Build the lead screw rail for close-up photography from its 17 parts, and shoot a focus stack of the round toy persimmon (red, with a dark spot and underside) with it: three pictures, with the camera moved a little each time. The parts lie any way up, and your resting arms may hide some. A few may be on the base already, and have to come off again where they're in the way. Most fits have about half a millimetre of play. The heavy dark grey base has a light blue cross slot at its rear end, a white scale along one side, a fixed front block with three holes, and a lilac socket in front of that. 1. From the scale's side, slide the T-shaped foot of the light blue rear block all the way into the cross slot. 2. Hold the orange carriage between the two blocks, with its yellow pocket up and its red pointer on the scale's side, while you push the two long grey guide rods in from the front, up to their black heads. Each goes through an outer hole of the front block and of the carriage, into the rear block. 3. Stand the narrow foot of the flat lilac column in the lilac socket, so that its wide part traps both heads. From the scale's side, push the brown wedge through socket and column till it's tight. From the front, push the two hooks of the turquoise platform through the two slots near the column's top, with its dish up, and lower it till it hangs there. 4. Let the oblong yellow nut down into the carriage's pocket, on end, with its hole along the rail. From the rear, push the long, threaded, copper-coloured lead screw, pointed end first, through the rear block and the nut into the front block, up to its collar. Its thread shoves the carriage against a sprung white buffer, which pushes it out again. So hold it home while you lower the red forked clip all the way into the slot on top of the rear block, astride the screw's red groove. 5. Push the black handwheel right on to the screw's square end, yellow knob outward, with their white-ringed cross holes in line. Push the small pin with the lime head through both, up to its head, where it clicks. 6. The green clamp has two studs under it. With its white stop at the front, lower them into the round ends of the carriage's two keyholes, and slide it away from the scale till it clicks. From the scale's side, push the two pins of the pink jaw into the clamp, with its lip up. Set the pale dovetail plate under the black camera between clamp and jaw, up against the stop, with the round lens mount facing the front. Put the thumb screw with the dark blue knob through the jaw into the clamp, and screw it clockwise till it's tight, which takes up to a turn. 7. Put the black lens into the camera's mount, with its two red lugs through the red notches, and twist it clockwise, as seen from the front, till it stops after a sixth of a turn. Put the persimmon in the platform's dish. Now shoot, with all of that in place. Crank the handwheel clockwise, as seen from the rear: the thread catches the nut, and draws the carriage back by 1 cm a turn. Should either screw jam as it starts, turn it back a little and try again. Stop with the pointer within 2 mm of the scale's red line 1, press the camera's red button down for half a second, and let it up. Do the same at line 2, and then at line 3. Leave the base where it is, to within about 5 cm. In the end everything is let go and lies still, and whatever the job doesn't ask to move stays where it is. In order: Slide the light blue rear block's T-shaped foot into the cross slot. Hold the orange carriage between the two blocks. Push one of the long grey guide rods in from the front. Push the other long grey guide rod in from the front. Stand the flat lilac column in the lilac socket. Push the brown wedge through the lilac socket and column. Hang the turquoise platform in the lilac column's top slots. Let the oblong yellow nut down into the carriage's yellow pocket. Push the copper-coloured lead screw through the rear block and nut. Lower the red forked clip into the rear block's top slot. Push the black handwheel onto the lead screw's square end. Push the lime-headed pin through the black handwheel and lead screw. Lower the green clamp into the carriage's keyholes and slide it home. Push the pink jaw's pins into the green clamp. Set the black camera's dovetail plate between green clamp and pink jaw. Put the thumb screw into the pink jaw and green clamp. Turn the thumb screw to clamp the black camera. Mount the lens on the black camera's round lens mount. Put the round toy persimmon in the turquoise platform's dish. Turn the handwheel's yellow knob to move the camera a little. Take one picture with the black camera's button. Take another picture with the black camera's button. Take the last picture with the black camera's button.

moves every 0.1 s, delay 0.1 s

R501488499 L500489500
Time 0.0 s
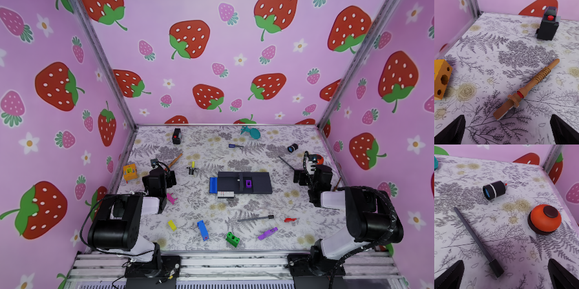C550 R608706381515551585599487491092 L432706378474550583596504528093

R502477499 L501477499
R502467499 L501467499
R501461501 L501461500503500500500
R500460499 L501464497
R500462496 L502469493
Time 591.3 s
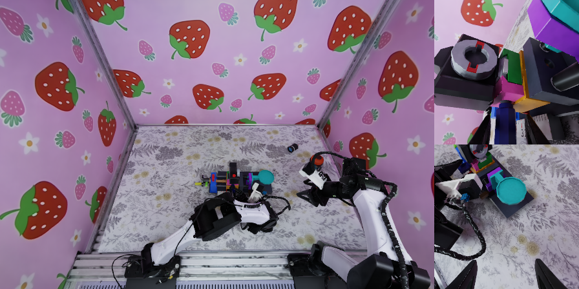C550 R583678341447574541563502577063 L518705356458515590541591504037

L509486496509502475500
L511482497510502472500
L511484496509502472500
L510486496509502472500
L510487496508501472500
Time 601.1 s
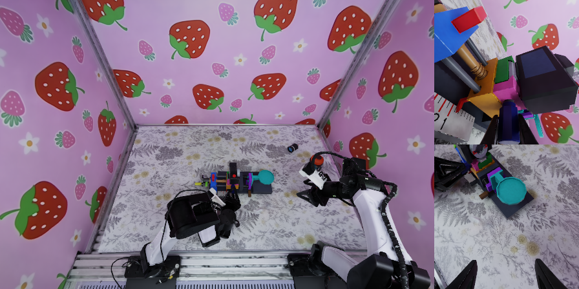C550 R583678341447574541563502577063 L518703356525512596540408501020

L500501500500500500480
L500501500499500500480
hold
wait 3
L499498500500499508490
L498494501500498514490
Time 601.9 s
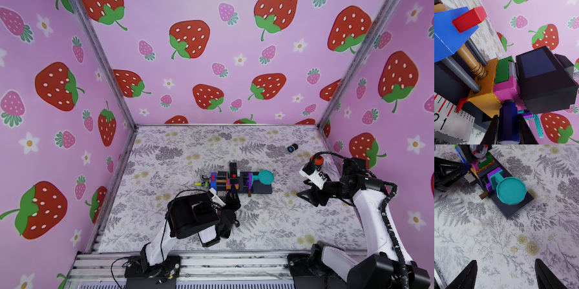C550 R583678341447574541563502577063 L518703356524512596540408501020

L498494501501498522490
L498495501501498525490
L499495500502498527490
L500495500502499528490
L499495500502499529490
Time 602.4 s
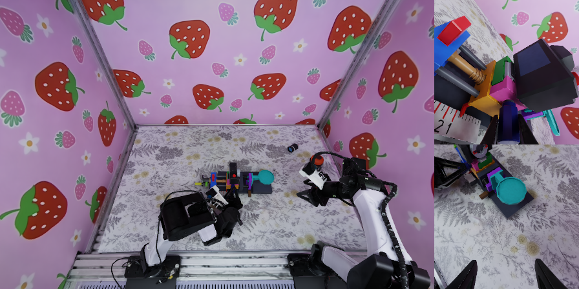C550 R583678341447574541563502577063 L518703356520518596564423502020

L499494500502499529490
L499495500502499529490
L499494500502499529490
L499494500501499529490
L499494500501499529490
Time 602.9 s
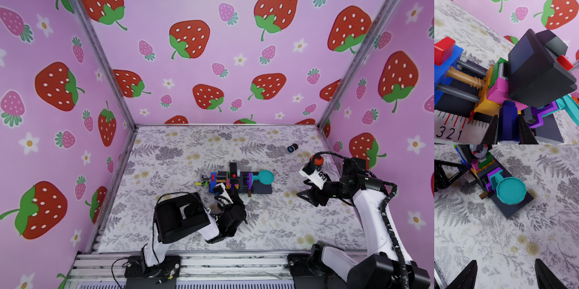C550 R583678341447574541563502577063 L518703356511524596588452501020

L499494500501499529490
L499494500502500529490
L499495500501500529490
L499496500501500529490
L499497500501500530490
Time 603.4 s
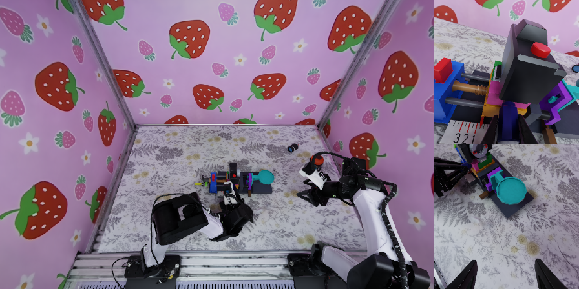C550 R583678341447574541563502577063 L518703356503526597598481502020

L499498500501500530490
L499498500501500529490
L499498500501499529490
L499498499501499529490
L499498499502499529490
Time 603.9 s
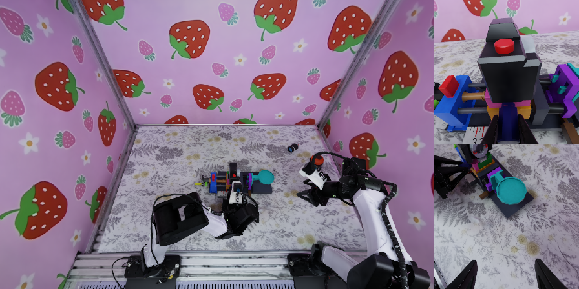C550 R583678341447574541563502577063 L518703357495526596599516501020

L499499499502499529490
L499499499502499529490
L499498499502499529490
L499498499502499529490
L499498499502499529490
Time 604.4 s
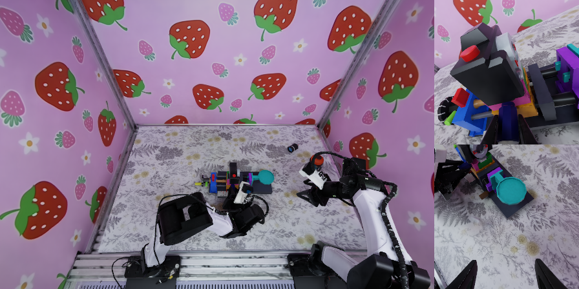C550 R583678341447574541563502577063 L518703357487522597586551500020

L499498499502499529490
L499498499502499529490
L499498499502499529490
L500498499502499529490
L500497499502499528490
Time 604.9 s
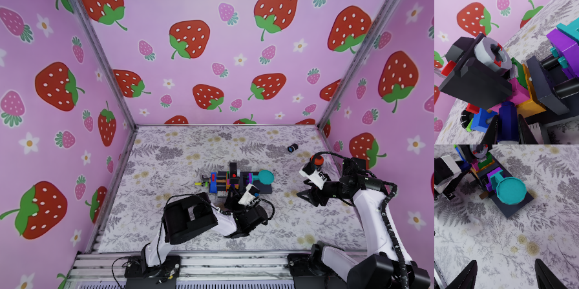C550 R583678341447574541563502577063 L518703357481515597563577500020

L499498499502499528490
L498499498501499528490
L497501498501499529490
L495502497501499530490
L497501500501499521490
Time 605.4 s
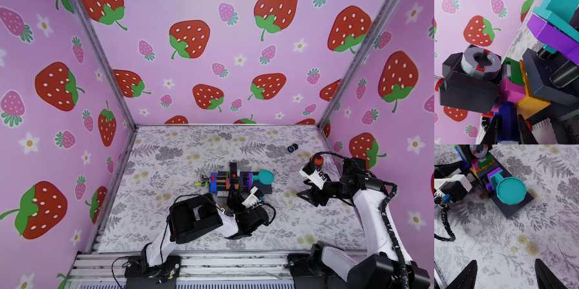C550 R583678341447574541563502577063 L518703357477508597537593501020

L498500502500499513490
L499500503500499507490
L499501501500499503490
hold
hold
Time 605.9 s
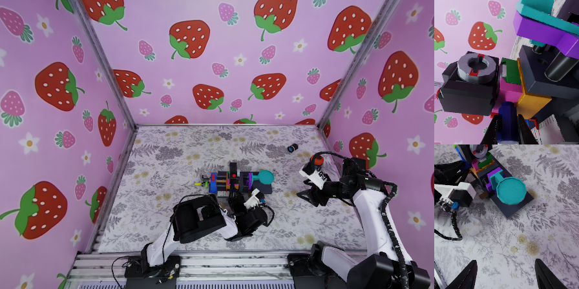C550 R583678341447574541563502577063 L518703357477506597525597500020

hold
L503497501501500498490
L505494501500500497490
L503497501500500499490
L500501500500500500490
L499501499500500499520
L500500499500500499520
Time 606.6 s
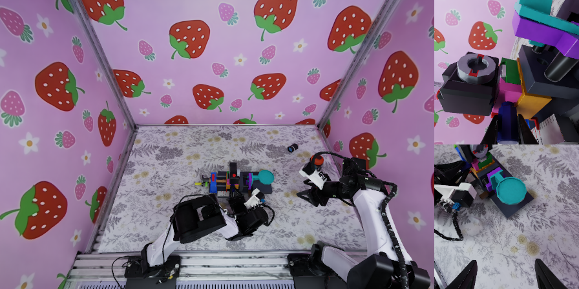C550 R583678341447574541563502577063 L518703357476506597524597500022

L500500500500500499518
L500500500
L500499500501500497500
L500499500501500497500
L501498500501500489500
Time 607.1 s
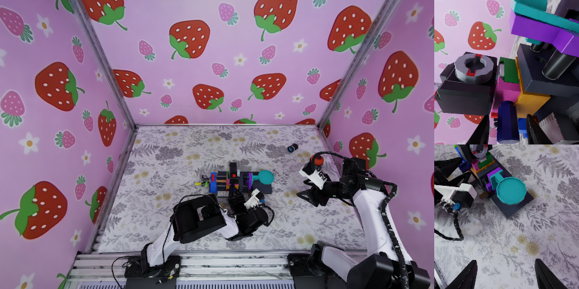C550 R583678341447574541563502577063 L518703357476506597523597499040

L501498499502500480500
L502497500502500475500
L502494501502499471500
L500491503501499469500
L498489505500498468500
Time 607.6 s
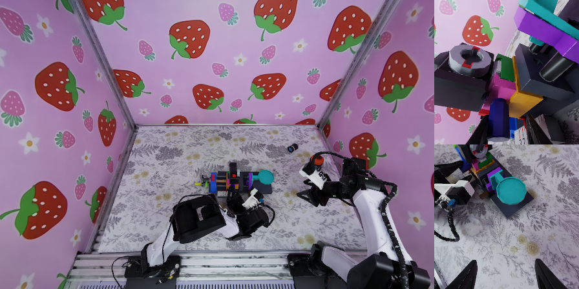C550 R583678341447574541563502577063 L518705357478511597545589500040

L496490504500498468500
L496493503500498469500
L498494501501499469500
L498494500501500469500
L498494500501500469500
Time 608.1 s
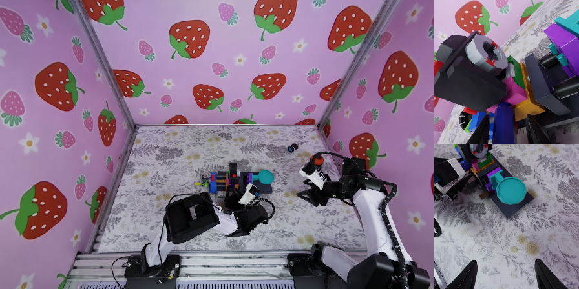C550 R583678341447574541563502577063 L518705357482520596574568500040

L499492502501499468500
L501490502501499468500
L500490502501499468500
L500491501501499468500
L500492501501499469500
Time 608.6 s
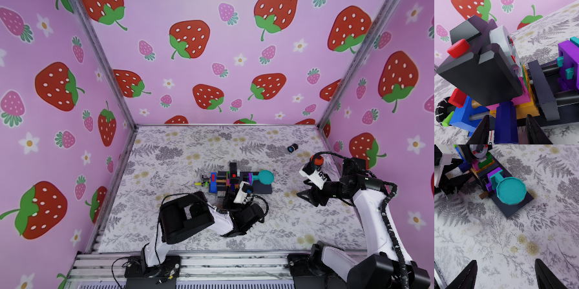C550 R583678341447574541563502577063 L518705358489525596592538500040

L500491501502500469500
L500491501502500469500
L500489501502500468500
L502488502502500468500
L502487502502500467500
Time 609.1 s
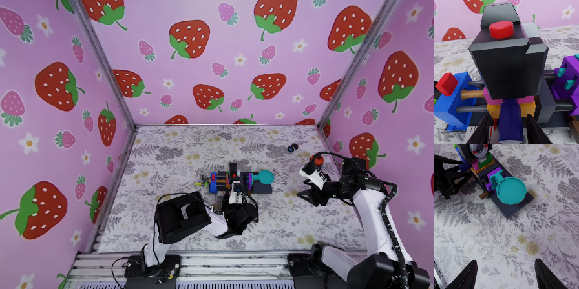C550 R583678341447574541563502577063 L517705357498528596600506500040

L502487502502500468500
L501488501501500468500
L501488501501500468500
L501489501501500468500
L501491501501500469500
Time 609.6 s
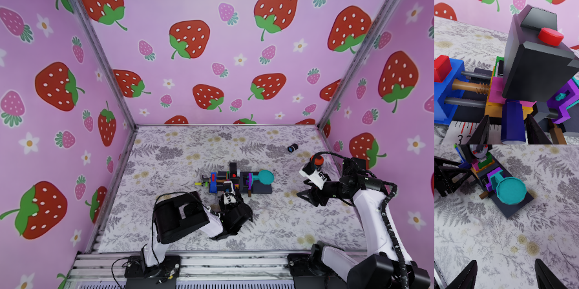C550 R583678341447574541563502577063 L517705357508528596595468501040

L501491501502499469500
L501491501502500469500
L500493501501500470500
L499496501501500471500
L499498501500500472500
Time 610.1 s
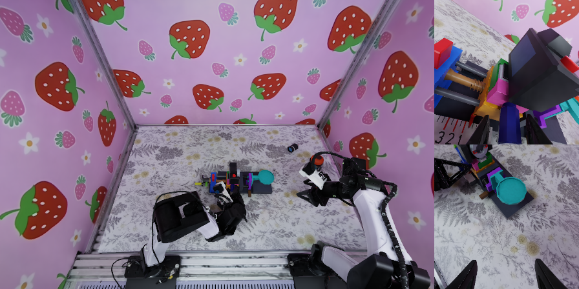C550 R583678341447574541563502577063 L518703358516523596579439502040

L499499500501500472500
L499498500501500471500
L499497500501501471500
L498496500501501471500
L499494500501501471500
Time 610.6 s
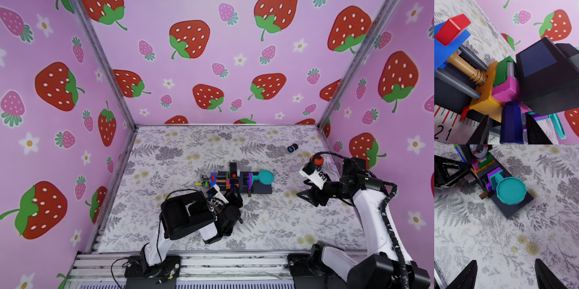C550 R583678341447574541563502577063 L518704358522517596554416503040

L499495498501500480500
L499495497501500488500
L498496497501500495500
L498499498
L497500498
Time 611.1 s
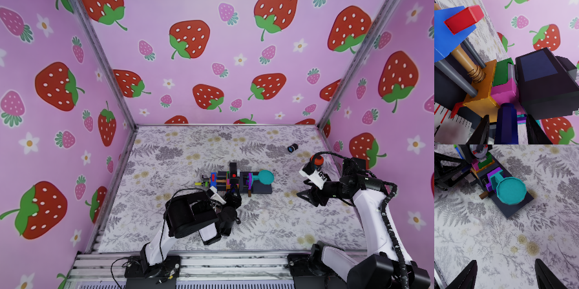C550 R583678341447574541563502577063 L518702358524513596539408502040

L496500498
L496501498
L497501499
hold
hold
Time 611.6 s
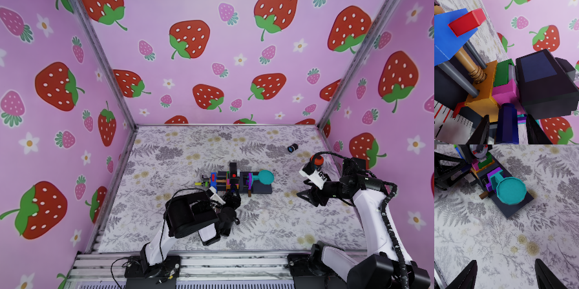C550 R583678341447574541563502577063 L518702358524512596538408502040

hold
hold
hold
hold
hold
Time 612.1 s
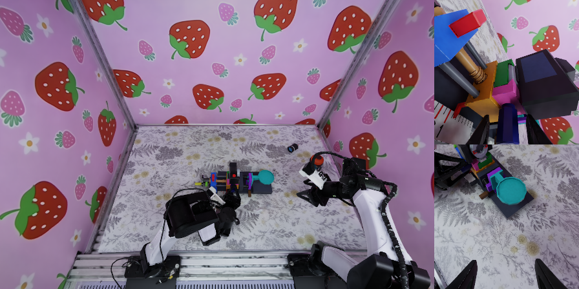C550 R583678341447574541563502577063 L518702357524512596539408502040

hold
L500499497
L500498494500500499500
L501496492
L503494490
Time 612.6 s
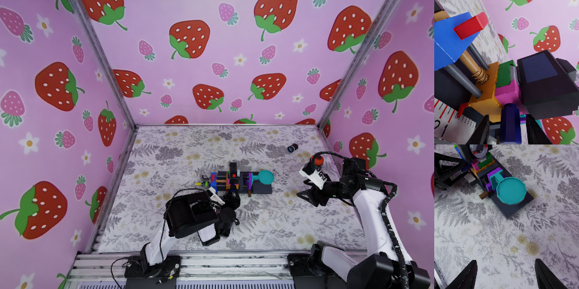C550 R583678341447574541563502577063 L517703357523513596540409502040

L503493492501501497500
L502492492501501497500
L501491492501501496500
L502491492501501496500
L504490497501501496500
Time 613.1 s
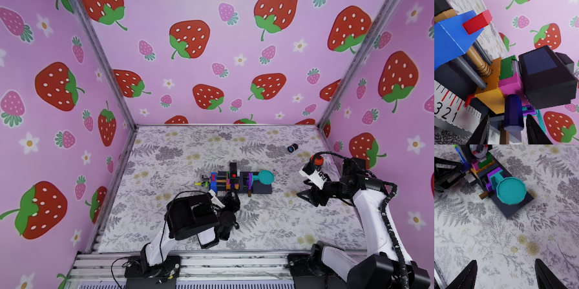C550 R583678341447574541563502577063 L517704353524513596542409502040

L505489502502501496500
L505490506502500496500
L506490509502500496500
L508491507501501497500
L507494509
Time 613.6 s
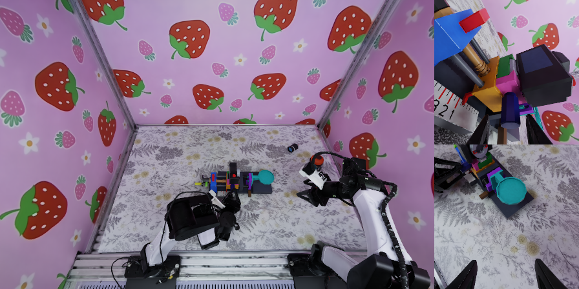C550 R583678341447574541563502577063 L517702354524512596540408501040

L506497509
L507498510500501500500
L505500507
L502502502499502500500
L501503501
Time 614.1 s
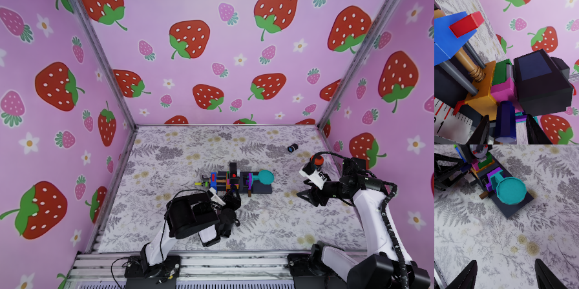C550 R583678341447574541563502577063 L518702356523511597539408501040

L501502501
L502502501
L502501501
L502501501
L502501501
hold
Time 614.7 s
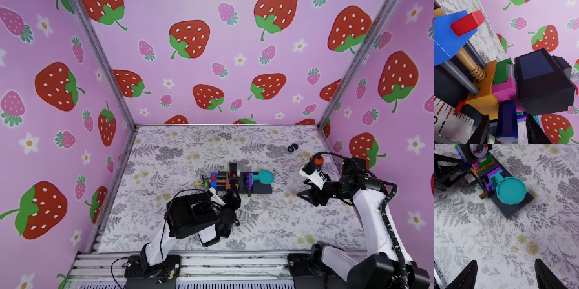C550 R583678341447574541563502577063 L518702357524512596540408501040

hold
hold
L501501500500500499460
L500500500500500499460
L500500500500500500482
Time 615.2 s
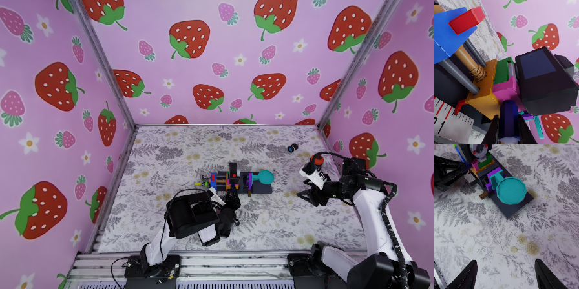C550 R583678341447574541563502577063 L518703357525512596540408501019

L500499500500500500481
L500500500500500500481
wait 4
L499497501500499507490
L498495502501498514490
L498494502501498522490
L499494501501498526490
L501495500501498529490
L501495499502498530490
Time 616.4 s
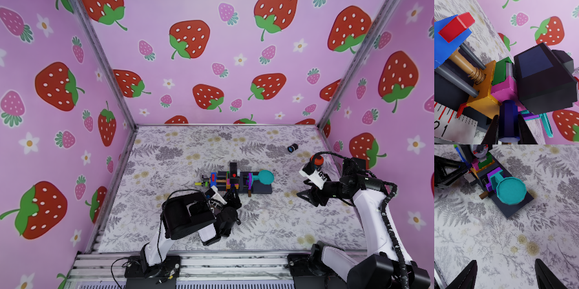C550 R583678341447574541563502577063 L518702357522517596556417501019

L500495499502499532490
L500500500500500500490
L500500500500500500490
hold
L502499498
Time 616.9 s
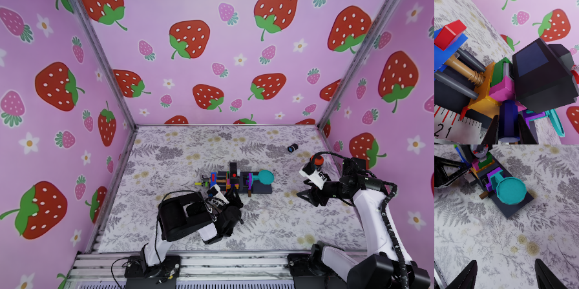C550 R583678341447574541563502577063 L518702357520519596563422502019

L502499498
L502499499500501501526
L501499499500501501526
L502499499500501501522
L501499499
hold
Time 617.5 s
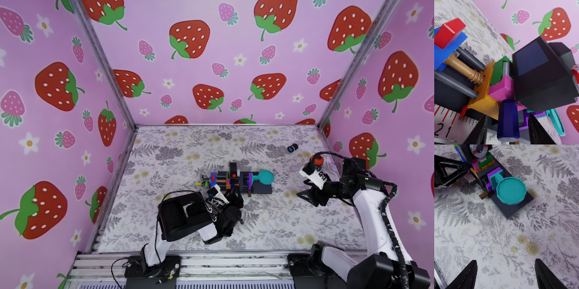C550 R583678341447574541563502577063 L518703357521519596563423502044

hold
hold
hold
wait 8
R505496512496506501488 L497499489
R509492524492512503489 L494500478499501501500
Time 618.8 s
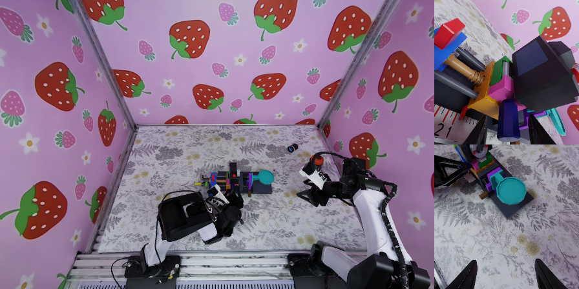C550 R583678341447574541564503577058 L518703356520519596564423502044

R514489535489518505493 L491495468
R515489538488521505500 L490489465
R514493534489520505500 L486477482501499504500
R513495531490519505500 L480469499501499509500
R512496527491517504500 L479467510502499513500
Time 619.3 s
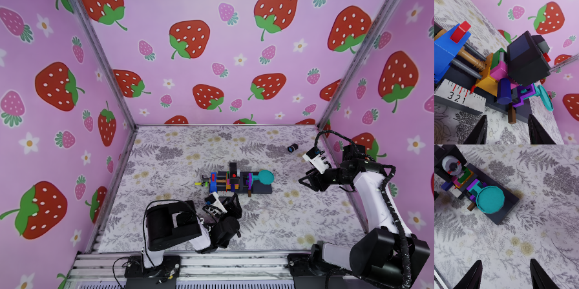C550 R588675354450577540578519560052 L515696346524520595566425498044

R512496528491517504500 L478469517501501517500
R512497529492518504500 L481476519500504522500
R511498528492516503500 L485483517499505522500
R513500531491518504500 L485484517499507524500
R515500536491520504500 L484483519499508526500
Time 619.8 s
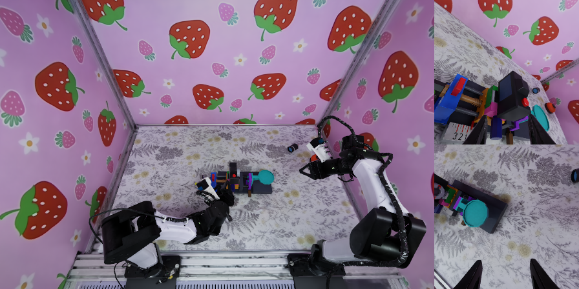C550 R592675363453578540586531541052 L506682353521521596578438496044

R512501528493516503500 L489487515499507520500
R512502529493517503500 L487486513499508521500
R513503532492519504500 L485488513498510523500
R515505540491521505500 L478487514498510526500
R516508543490523505500 L474483515499510525500
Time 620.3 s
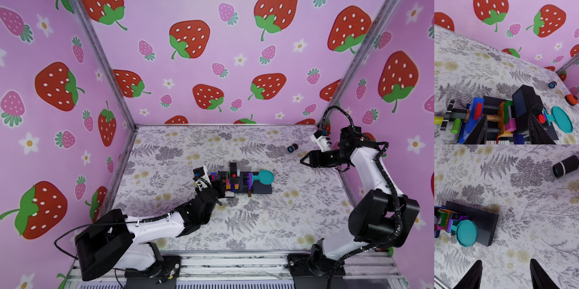C550 R596676375456580541590541517052 L496676360521527594591460492044

R516511542490524506500 L476488510498512526500
R515511542490525506500 L476493508496513527500
R516513542490525506500 L476496505495514527500
R516515543491525505500 L476496503494515526500
R515518542491525505500 L476498500494516525500
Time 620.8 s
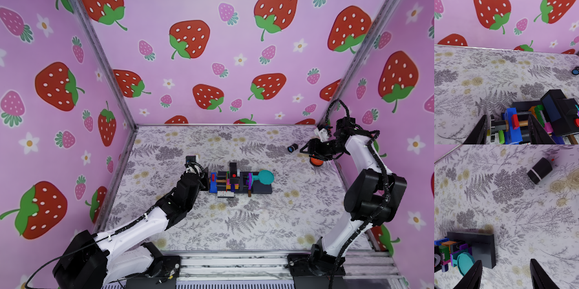C550 R601681390460582540586549484052 L482672364520537591598489483044

R515520541491526505500 L476499497493516524500
R514521541491526505500 L477501493492517523500
R515523542491526505500 L477502491491518522500
R514526542492526505500 L477503487490520521500
R514529541492526506500 L477505485489521519500
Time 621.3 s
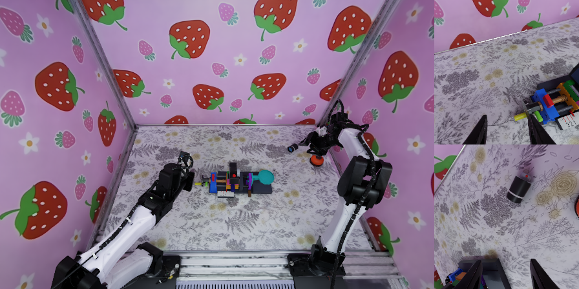C550 R606690404465584540572552454052 L468674363520552583594514469044

R512532538492526505500 L480506480488522516500
R511533538493525505500 L482506478488523514500
R508524529496519503500 L491503481491519509500
R506524526497516502500 L492504479490520506500
R504522524498514501500 L492504477489521504500
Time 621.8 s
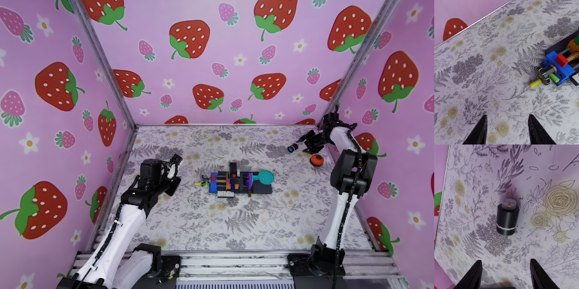C550 R608701414468586540552551432052 L458678356524568569582524448044

R504518523500511499500 L493501482491517502500
R503514515500507499500 L497499482491517498500
R504508508500504498500 L500500481491517496500
R505504506501502498500 L499497482492516494500
R505503505 L501496485494514494500
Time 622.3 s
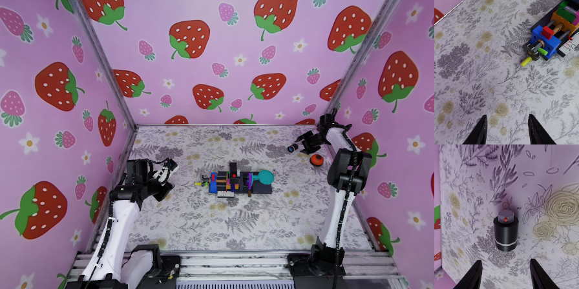C550 R608705417469586540545551427052 L452679350533576556573517434044

R505504505 L504494487495513492500
R505504505 L504493489496511491500
R505504505 L503492491496510490500
R505504505 L503491491496509490500
R504504505 L503491492496509489500
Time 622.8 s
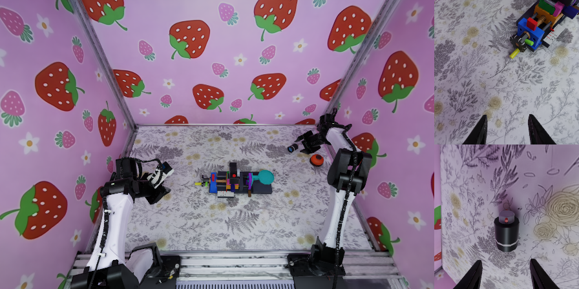C550 R608705418470586541546551427052 L450679345543577547567508426044

R503504503 L505491494498507491500
R502504502 L507492495499506493500
R502502502 L508493497500504496500
L506493499501503496500
L505492501501502496500
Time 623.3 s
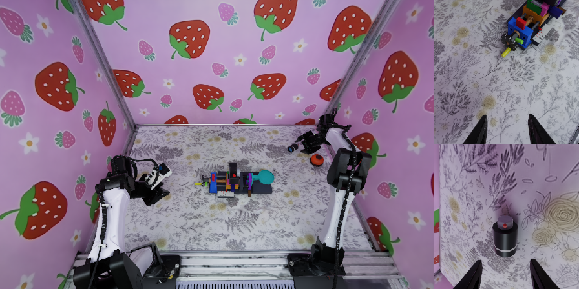C550 R609707419471586541546550427052 L450679343548577542563504422044

L505492501501501496500
R499498500 L505492501500501496500
L505492501500501496500
L504493502500500497500
L503496501
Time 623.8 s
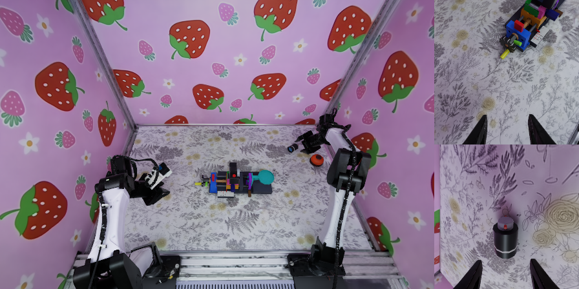C550 R609706419472586542546550427052 L451677343550575543562503421044

hold
hold
hold
hold
hold
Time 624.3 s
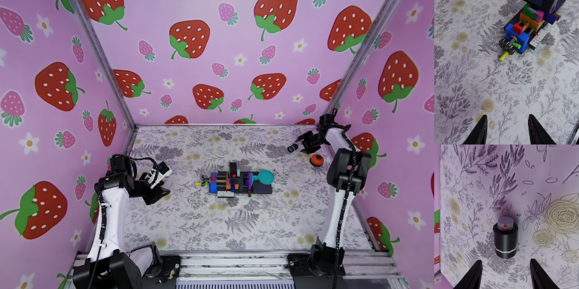C550 R609706419472586542546550427052 L451677343551575542562502422044

hold
R499501501
R498504502
R497506503
R496508504
R494510505499500501500
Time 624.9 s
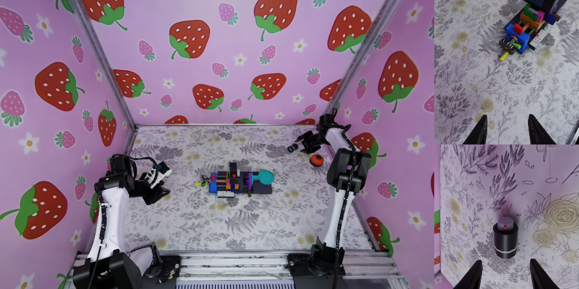C550 R609707419472586542546550427052 L451677343551575542563502422044

R493511505
R494512505
R495511504
R496510505
R496510506
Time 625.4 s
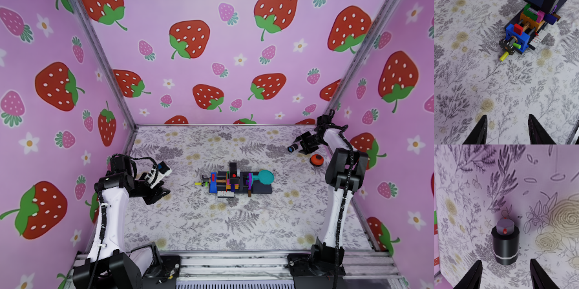C550 R608710420471587541545550426052 L451677343551575542563502422044

R496511506
R496510506
R496511506
R496511507
R496510506
